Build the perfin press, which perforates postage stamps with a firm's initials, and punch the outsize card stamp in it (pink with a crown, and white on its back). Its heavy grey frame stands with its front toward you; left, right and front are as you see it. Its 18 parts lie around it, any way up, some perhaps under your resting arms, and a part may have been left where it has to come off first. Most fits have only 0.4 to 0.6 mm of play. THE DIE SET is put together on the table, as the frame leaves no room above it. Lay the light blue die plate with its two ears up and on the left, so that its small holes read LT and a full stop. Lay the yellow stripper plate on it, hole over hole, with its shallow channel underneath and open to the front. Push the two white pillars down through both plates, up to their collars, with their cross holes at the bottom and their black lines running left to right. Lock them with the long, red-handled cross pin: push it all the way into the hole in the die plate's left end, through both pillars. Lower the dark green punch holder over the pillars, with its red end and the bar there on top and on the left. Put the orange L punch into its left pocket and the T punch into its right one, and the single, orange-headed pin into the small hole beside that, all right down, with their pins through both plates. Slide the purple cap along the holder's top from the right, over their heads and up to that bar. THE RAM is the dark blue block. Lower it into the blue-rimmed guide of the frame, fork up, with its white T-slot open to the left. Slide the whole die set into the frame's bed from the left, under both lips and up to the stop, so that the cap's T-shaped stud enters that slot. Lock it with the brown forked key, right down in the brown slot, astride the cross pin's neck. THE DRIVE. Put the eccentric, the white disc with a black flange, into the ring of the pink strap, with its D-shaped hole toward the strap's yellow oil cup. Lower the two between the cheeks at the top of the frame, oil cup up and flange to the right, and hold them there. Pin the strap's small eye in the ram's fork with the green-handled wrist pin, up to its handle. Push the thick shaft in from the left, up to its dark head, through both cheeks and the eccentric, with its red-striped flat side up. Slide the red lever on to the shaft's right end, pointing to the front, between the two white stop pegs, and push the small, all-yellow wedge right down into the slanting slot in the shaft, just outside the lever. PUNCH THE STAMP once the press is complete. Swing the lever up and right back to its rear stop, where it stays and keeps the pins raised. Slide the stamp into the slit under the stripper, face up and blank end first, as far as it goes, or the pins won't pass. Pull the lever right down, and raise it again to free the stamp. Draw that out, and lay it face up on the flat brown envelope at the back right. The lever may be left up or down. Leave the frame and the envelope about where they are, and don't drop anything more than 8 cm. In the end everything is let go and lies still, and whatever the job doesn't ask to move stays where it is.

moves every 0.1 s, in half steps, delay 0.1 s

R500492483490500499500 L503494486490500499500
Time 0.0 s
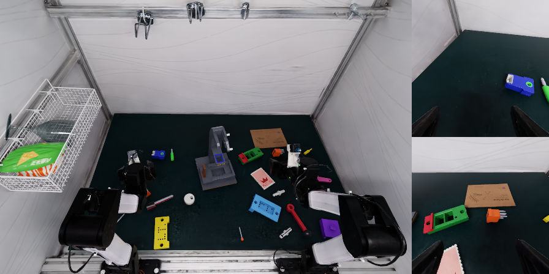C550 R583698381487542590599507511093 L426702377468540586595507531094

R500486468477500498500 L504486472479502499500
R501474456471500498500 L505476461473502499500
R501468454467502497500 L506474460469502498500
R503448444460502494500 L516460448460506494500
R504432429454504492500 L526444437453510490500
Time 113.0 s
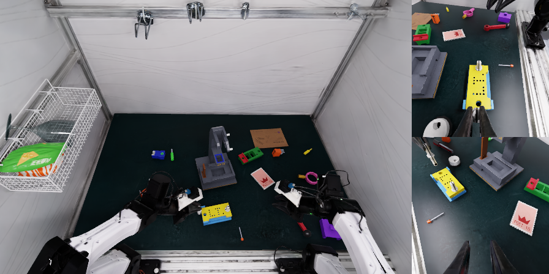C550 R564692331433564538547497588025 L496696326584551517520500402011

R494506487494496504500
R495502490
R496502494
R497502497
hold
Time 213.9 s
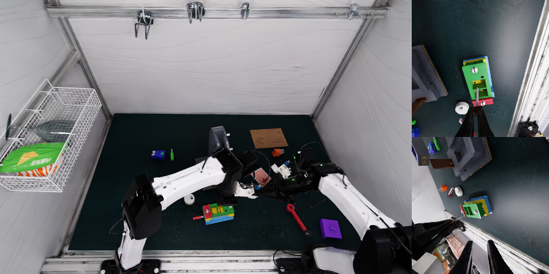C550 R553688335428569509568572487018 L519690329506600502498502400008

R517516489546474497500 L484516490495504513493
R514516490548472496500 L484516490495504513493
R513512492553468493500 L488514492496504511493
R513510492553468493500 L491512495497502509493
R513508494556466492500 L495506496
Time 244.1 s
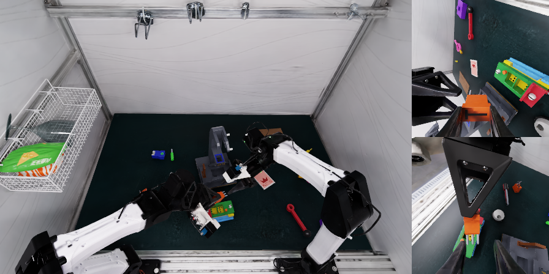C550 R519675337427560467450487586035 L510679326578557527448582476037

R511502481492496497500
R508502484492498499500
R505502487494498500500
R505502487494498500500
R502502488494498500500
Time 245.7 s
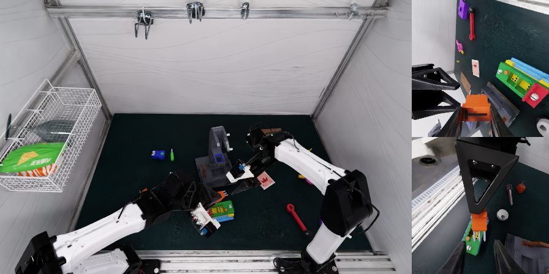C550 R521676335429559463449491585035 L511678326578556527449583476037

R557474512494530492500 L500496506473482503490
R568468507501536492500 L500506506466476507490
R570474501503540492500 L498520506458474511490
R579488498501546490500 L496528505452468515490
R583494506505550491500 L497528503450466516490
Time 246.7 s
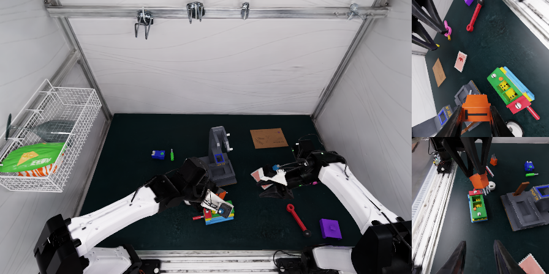C550 R549676333421561502502500600035 L513678329565573521460557428037

R561536502507548492500 L485534495453458524490
R559542501507548492500 L485534495455458525490
R559548501505550491500 L483536494457456527490
R542532508507536492500 L484532492469468523490
R534532512506530494500 L482530490474472520490
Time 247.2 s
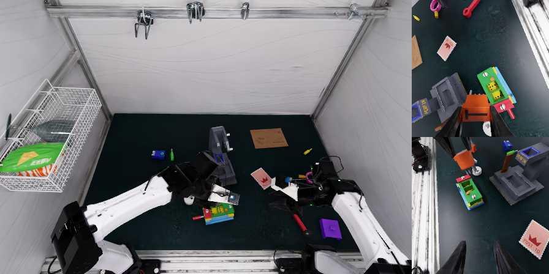C550 R558684328425563521529503596035 L514681329554582516472536411037

R529532514506526494500 L480526491476474519490
R530538511505526493500 L486522493479476518490
R528530512507522492500 L487522493481480519490
R524518517509518493500 L486520493484484516490
R519508519509512493500 L486524493480478521490
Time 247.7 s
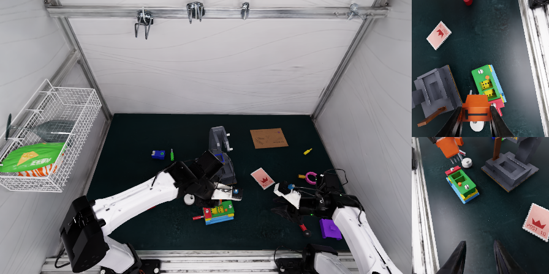C550 R562692327428563529542506591035 L513683329547587513483524404037

R515500518509508493500 L486528493475468523490
R513498517510506491500 L487532493471460528490
R513498517509506493500 L482534492469456529490
R511498517509506493500 L480534491470456530490
R512498515509506493500 L479534493476458527490
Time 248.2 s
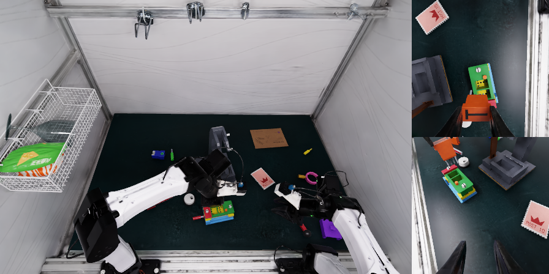C550 R563693327429563531544505590035 L514686330536593508502508400037

R511498512507504492500 L482532492479462524490
R507500509504504495500 L482528492485474520490
R504500506 L482520492490484518490
L484514492493492514490
L484512492495496513490
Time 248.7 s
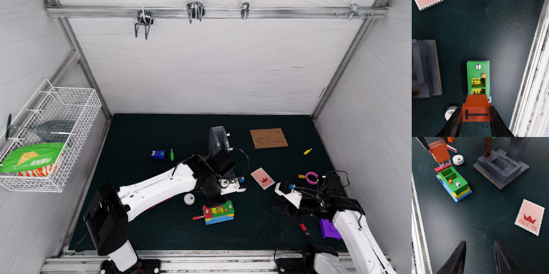C550 R564693329432564535546501589035 L514688329530595506517501401037

L486514493496498511490
L486516493496498511490
L487514493497498509490
L491508497497500508490
L494504498
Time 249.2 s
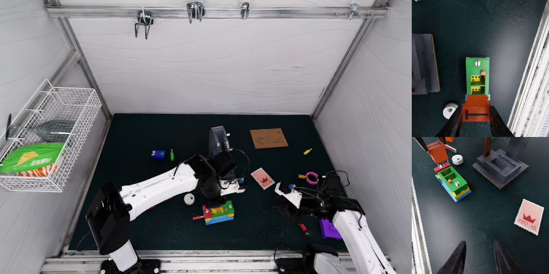C550 R564693329432564535546501589035 L512690329525597505518500402037

hold
hold
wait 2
L514500503503500499490
L524502504
L528504505
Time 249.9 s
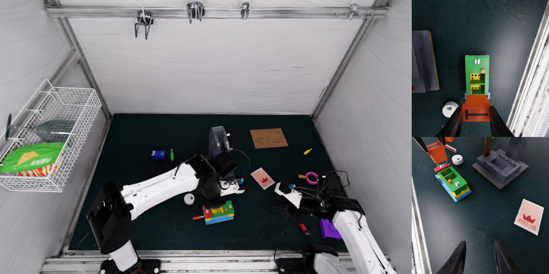C550 R564693329432564535546501589035 L513690328524597504518500402037

L523508506
L519510507
L519510507
L521512507503498497490
L518508508504498495490
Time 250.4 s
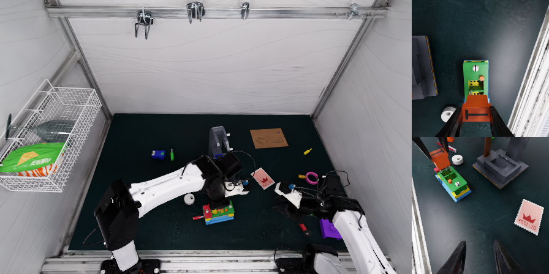C550 R564693329432564535546501589035 L516692328523597504518500402037

L514508507503498497490
L508510507
L505512504
L503510503
L501510503
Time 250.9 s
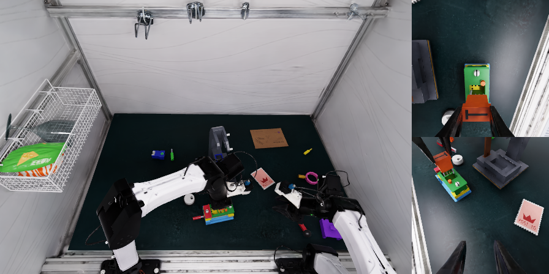C550 R564693329432564535546501589035 L517693329524597506518501402037

L500510500
L500510500
L500510500
L498510499
L498510499
L498506499
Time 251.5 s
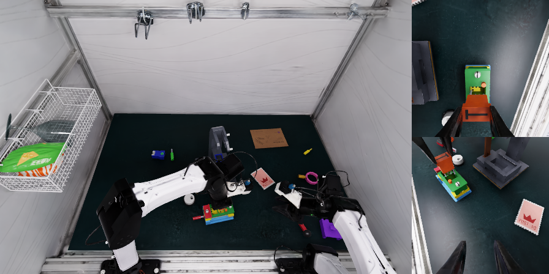C550 R564693329432564535546501589035 L517694330525597506518501402037

hold
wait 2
L498504499
L498508499
L500506500
hold
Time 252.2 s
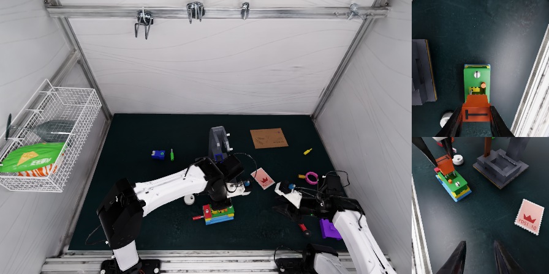C550 R564693329432564535546501589035 L517695329524597505518501402037

hold
hold
hold
L500500500502500501508
L500502500
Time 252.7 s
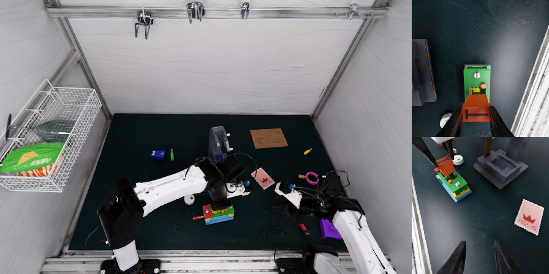C550 R564692329432564535546501589035 L517695329524597506518501402037

hold
L500504500
L498506499
L499506497
L499508497
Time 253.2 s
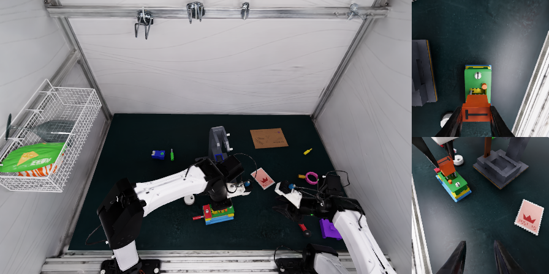C550 R564692329432564535546501589035 L517696330524597506519502402037

L500508500
L500508500
L500510500
L498508499
L498506499
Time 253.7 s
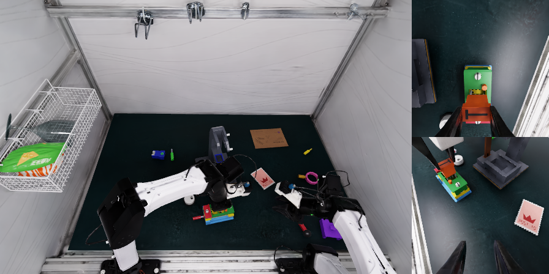C550 R564692329432564535546501589035 L517697330524597506519502402037

hold
hold
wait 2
L498506499
L500512500
L500516500
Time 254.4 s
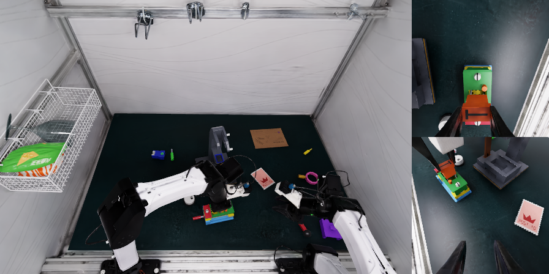C550 R564692329432564535546501589035 L517698330524597506519502402037

L500518500
L501514503
L501514503
L499516502
L499512502
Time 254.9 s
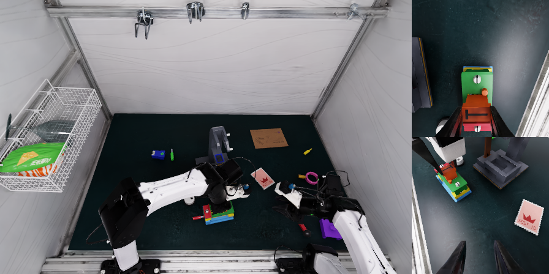C550 R564692329432564535546501589035 L517701330524597507519502402037

L498508499
hold
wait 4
L497508501
L497512501
L497516501
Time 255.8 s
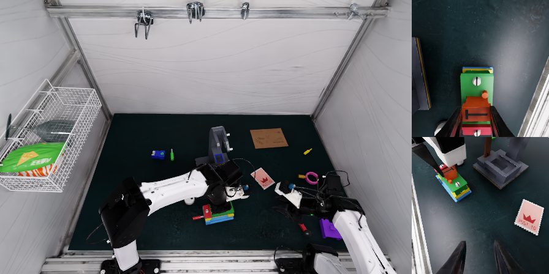C550 R564692329432564535546501589035 L517702330524597507519502402037

L500518500
L500518500
L499518502
L499512502
L499506502
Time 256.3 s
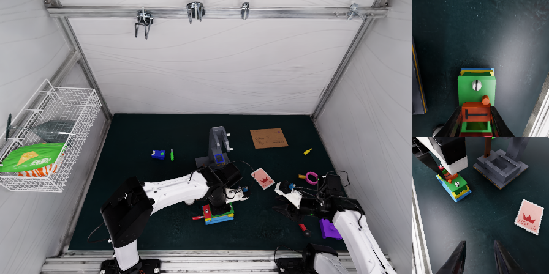C550 R564692329432564535546501589035 L517706329524597506519502402037

hold
hold
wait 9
L500502500500498500514
L500502500500498500512
L500498500500498500507
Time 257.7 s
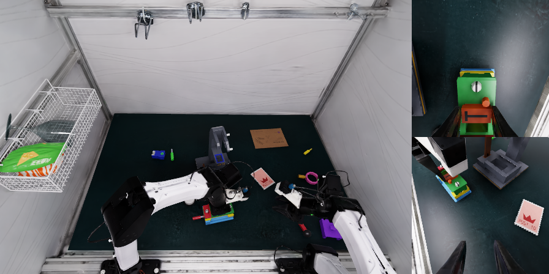C550 R564692329432564535546501589035 L517707330523597506518502402050

L501490498
L501490498
L501490498
L489458496
L479426493497498501500
L473424499499488502500
L477430511504478499500
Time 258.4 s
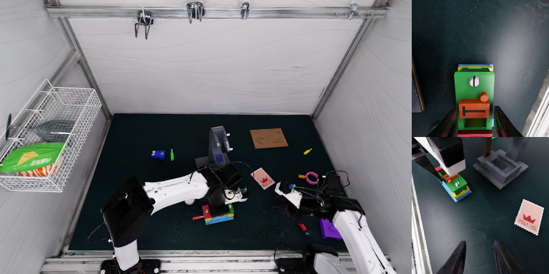C550 R564692329432564535546501589035 L515703329522597505519501402050

L473452516506470500500
L472466520507466505500
L464472525509458503500
L455470531511450504500
L448472533514444503500
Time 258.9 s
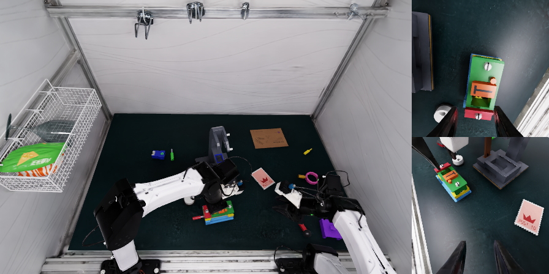C550 R564692329432564535546501589035 L510699332517598512538504408050

L441482530513442505500
L436490526513442505500
L433492528513442505500
L435490528516442502500
L437488529517440500500
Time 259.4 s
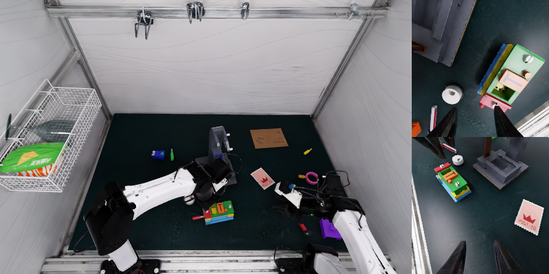C550 R564692329432564535546501589035 L499699336507597521566511426050

L437488529519440500505
L439488529522440499505
L439490529523442500500
L438490527524442498500
L437490529527442497500
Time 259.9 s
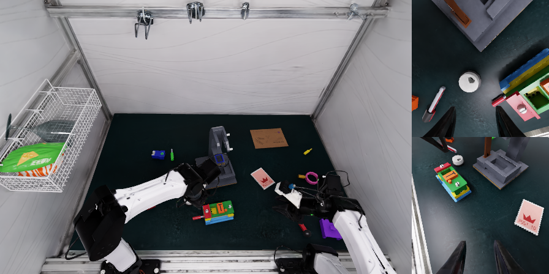C550 R564692329432564535546501589035 L488701339496596529587518453054

L435490528527442497500
L436490526529442497500
L436490524529442497500
L435490522531444496500
L433488521531444496500
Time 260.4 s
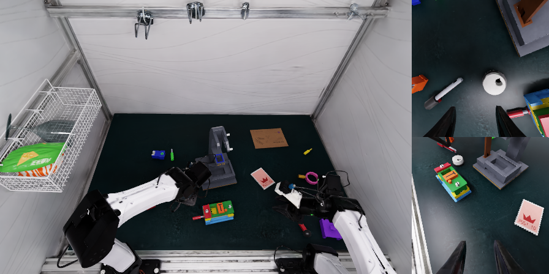C550 R564692329432564535546501589035 L477702341486592536596521483054

L431488521533444497505
L433488521535444497505
L432490519535444497500
L431490516535446497500
L431488514537446496500
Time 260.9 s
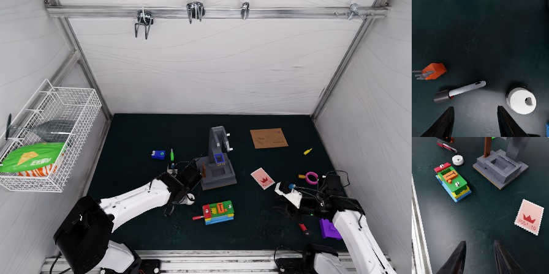C550 R564692329432564535546501589035 L464704343473587542596519521058

L431488514539446497500
L432490512539448497500
L433490510539450497500
L433492509539454499500
L440490509536460500500
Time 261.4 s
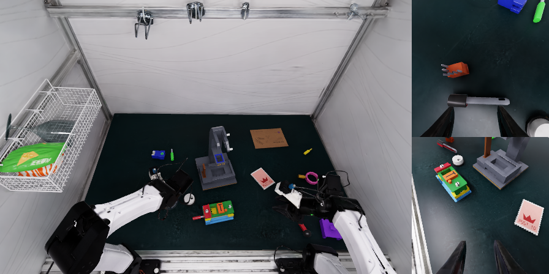C550 R564692329432564535546501589035 L452706343462580547585511551058

L452488509530468500500
L463490515525476500500
L469492517521482501500
L471494517518486504500
L474496514516488503500
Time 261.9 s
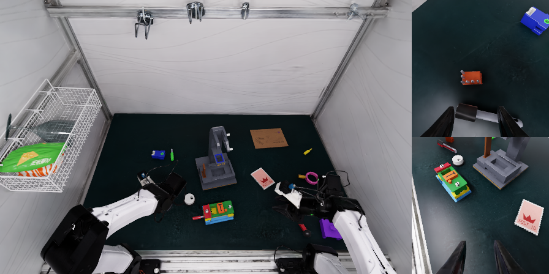C550 R564692329432564535546501589035 L446708344456576548577504563058

L476496515515490505500
L476498513513490505500
L476498513511490506500
L479496512511492506500
L483494507508494507500
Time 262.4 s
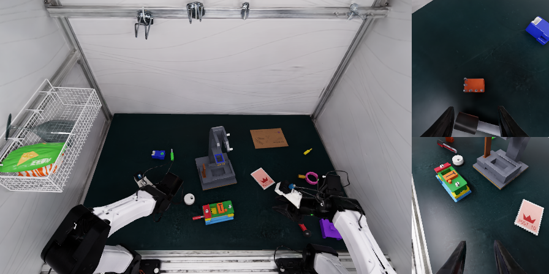C550 R564692329432564535546501589035 L443709346455574550574500567058

L486492504506496506500
L488490504506496506500
L486490504504496506500
L487492502504496508500
L489492500504498506500
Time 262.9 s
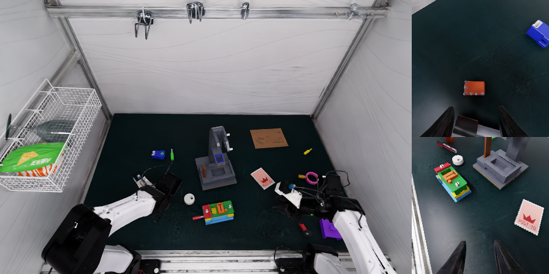C550 R564692329432564535546501589035 L442709346453573551573499568058

L494494500
L496496501
hold
hold
hold
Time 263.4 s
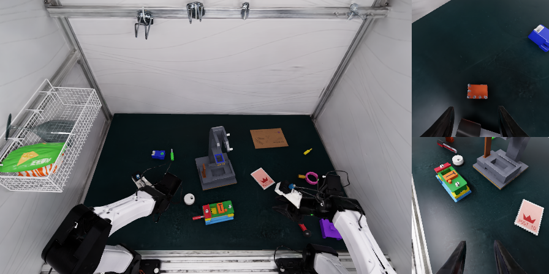C550 R564692329432564535546501589035 L441709346451571551572500569058

hold
hold
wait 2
L493510508
L488518517499504502500
L486522523499506502500
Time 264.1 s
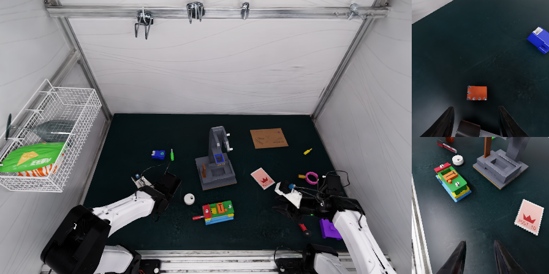C550 R564692329432564535546501589035 L439709347451570552572499569058

L493522521498508499500
L500520519499508497500
L503520516497508497500
L504524514497506497500
L502524513497504497500
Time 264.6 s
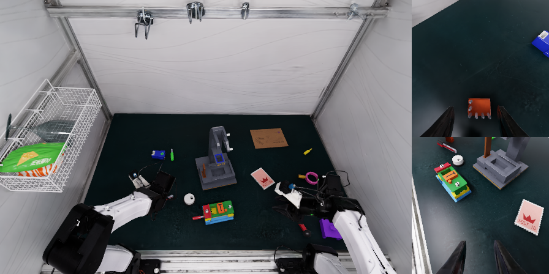C550 R564692329432564535546501589035 L436711350450569553573501568058

L500524511497504497500
L503522510497504497500
L506518506498504495500
L509514505498504495500
L509512503498504495500
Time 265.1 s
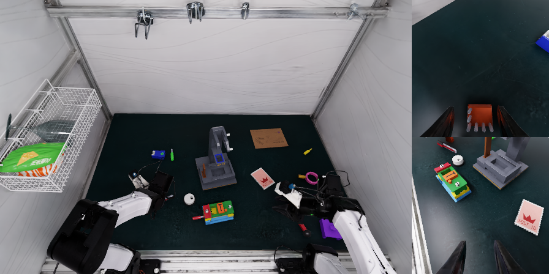C550 R564692329432564535546501589035 L435713351450569553573501568058

L509512503496504494500
L508512501496502494500
L508512501495502496500
L508510501
L506506502
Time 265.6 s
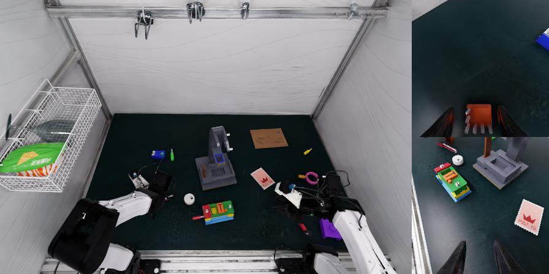C550 R564692329432564535546501589035 L435714351451570552574501567058

L505500504
L503498503
L503496503
L503496503
L501496503
L501496504
L499496504
L499496502
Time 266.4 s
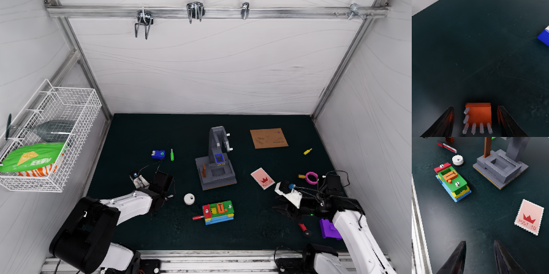C550 R564692329432564535546501589035 L436715351452571552574501567058

hold
hold
L500500500500500500460
L498500499500500500460
L500500500500500500478
